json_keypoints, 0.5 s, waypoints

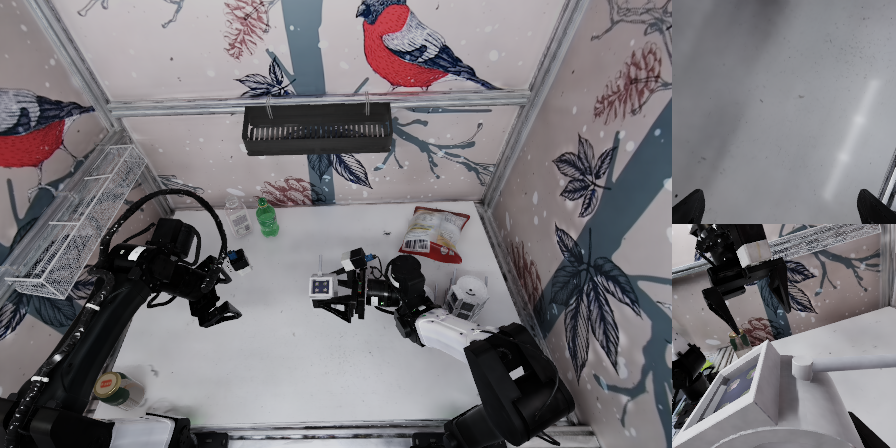R 277 -19 229, 8 100 -4, 96 -9 -27, 78. L 262 194 233, 20 -45 -87, -91 -42 1, 94. Camera -97 -62 895, 65 2 -76, 0 -100 -3
{"right": {"points": [266.8, -138.1, 233.7, 230.0, -14.2, 242.5, 323.5, -23.0, 216.0]}, "left": {"points": [238.0, 247.8, 337.5, 210.5, 169.6, 233.6, 313.8, 217.8, 232.6]}}

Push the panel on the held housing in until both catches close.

{"right": {"points": [252.4, -172.8, 204.6, 241.7, -47.9, 181.9, 313.0, -78.0, 144.9]}, "left": {"points": [229.1, 246.1, 336.1, 195.9, 168.8, 233.0, 301.5, 213.6, 229.3]}}
